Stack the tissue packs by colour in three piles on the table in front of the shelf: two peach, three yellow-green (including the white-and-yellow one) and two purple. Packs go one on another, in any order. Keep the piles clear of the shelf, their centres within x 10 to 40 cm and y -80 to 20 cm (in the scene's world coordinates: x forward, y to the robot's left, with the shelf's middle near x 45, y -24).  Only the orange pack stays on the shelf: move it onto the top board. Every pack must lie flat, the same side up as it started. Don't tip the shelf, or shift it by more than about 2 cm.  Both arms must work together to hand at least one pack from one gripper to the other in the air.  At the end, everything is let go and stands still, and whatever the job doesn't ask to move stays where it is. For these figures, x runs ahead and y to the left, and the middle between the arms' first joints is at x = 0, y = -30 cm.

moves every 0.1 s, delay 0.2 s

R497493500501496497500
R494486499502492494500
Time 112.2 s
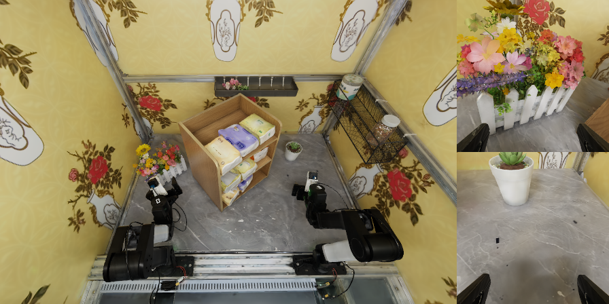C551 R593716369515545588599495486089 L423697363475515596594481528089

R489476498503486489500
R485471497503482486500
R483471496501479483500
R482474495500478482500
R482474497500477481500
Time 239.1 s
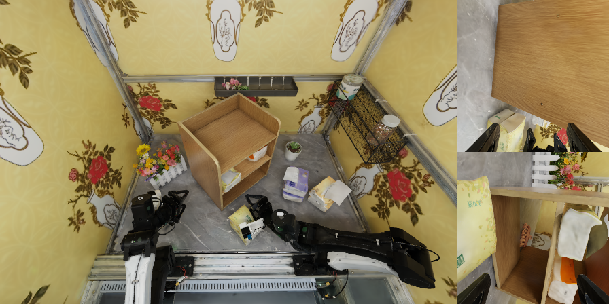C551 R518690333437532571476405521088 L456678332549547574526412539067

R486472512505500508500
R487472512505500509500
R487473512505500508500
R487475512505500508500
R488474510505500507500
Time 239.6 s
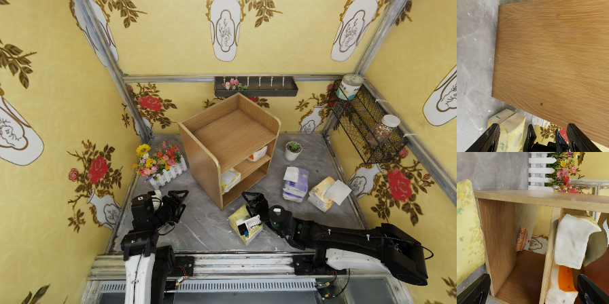C551 R515690336436531571476405520088 L456678332549547574526412539067

R491474508504500507500
R493474507504501507500
R494476506504501507500
R495477505504501507500
R495478505504501507500
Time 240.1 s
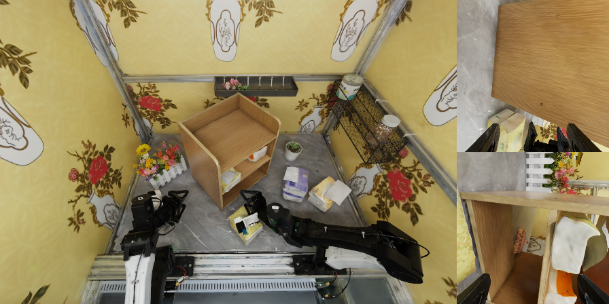C551 R513689337436530570477405519088 L456678332549547574526412539067

R495480505504501506500
R497486504503501504500
R499493502
hold
R501502501
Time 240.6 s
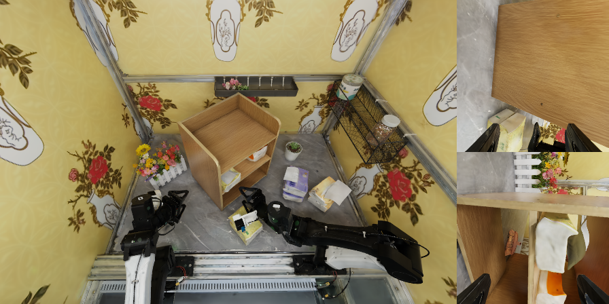C551 R512683338434523571483403516088 L456678332549547574526412539067

R501502501
R501502500
R501502500
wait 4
R498501502498501498500
R495501504496503497500
R489500511495502496500
R486501516493502495500
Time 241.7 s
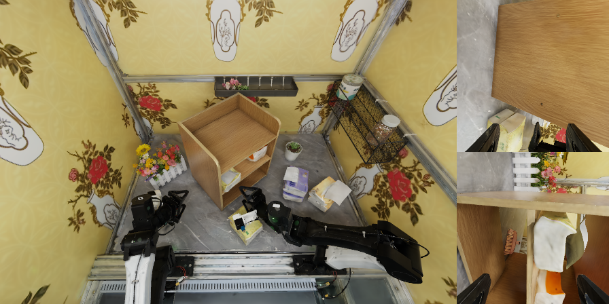C551 R511683339436525572481403516088 L456678332549547574526412539067

R483503521493501495500
R481505522492500495500
R481508519492499496500
R481509517493498496500
R485511512494498497500
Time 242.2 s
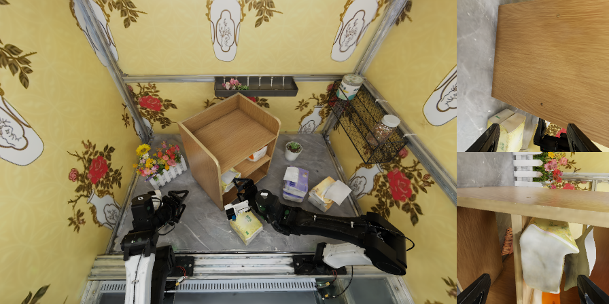C551 R504682349440532574477405522088 L456678332549547574526412539067

R488513509495498498500
R492520504496498499500
R494526501497498500500
R497523498497498501500
R502526494497498500500
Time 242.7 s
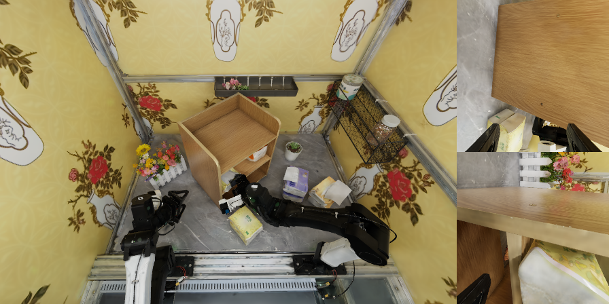C551 R500685353441535573475406524088 L456678332549547574526412539067

R509529487497498499500
R512532483497498499500
R516531480497498498500
R518529479497498496500
R515517482495498494486
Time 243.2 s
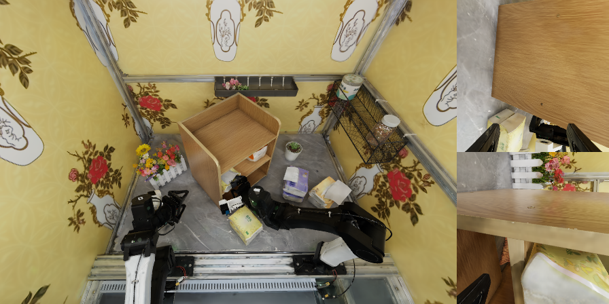C551 R501686352438526574483403520089 L456678332549547574526412539067

R510507486493499492485
R507503491492499490460
R503502494491499490460
R502503495492499491460
R501502496493499493460
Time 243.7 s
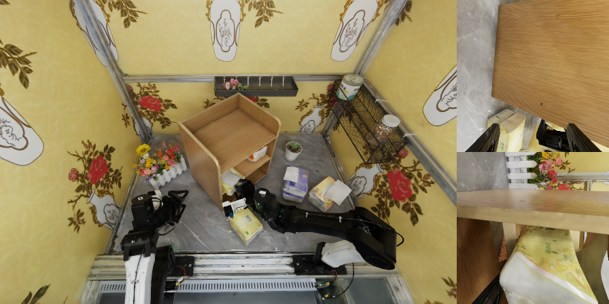C551 R503682350438527574481404520046 L456678332549547574526412539067

R502499495494499494460
R503498495495499496460
R506495492496499497460
R508491489497499498490
R509490487497499499490
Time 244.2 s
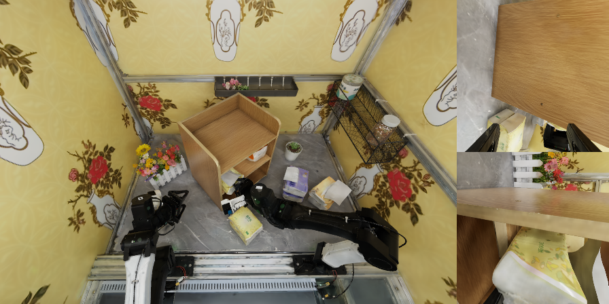C551 R503680350440534572476406524044 L456678332549547574526412539068

R508490487
R507490488
R506490489
R506489489
R506489489500500503490
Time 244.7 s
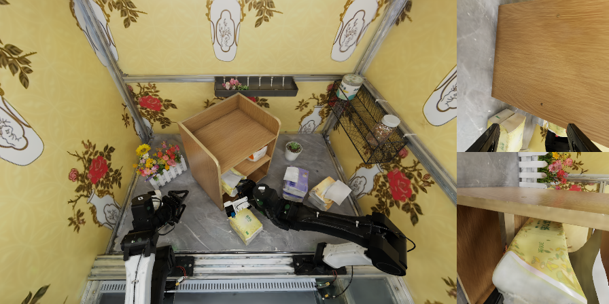C551 R506679347440537571473407526044 L456678332549547574526412539068

R507490490500500503490
R506492493500500503490
R504496495
R503498495
R503499495
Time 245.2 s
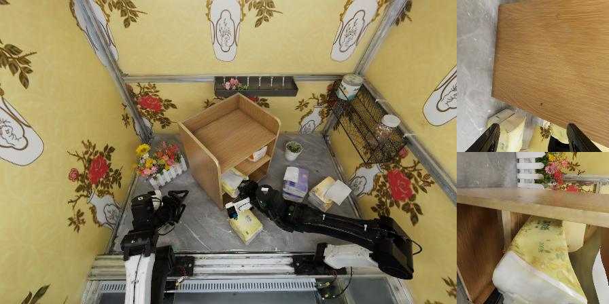C551 R507676345440536571473407525044 L456678332549547574526412539068

R503499496
R502498496
R501497498
R500498499
hold
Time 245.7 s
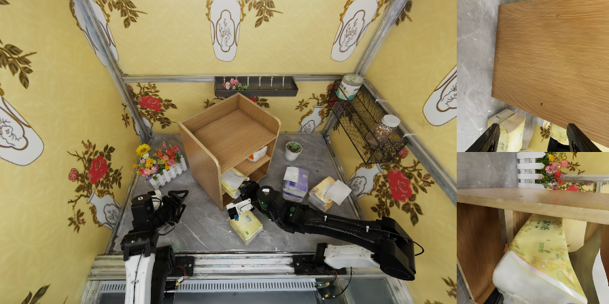C551 R508676344439536571474407525044 L456678332549547574526412539068

hold
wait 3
R509497489501501502490
R519495478503503503490
R520493477503503503490
R522491477504504503490
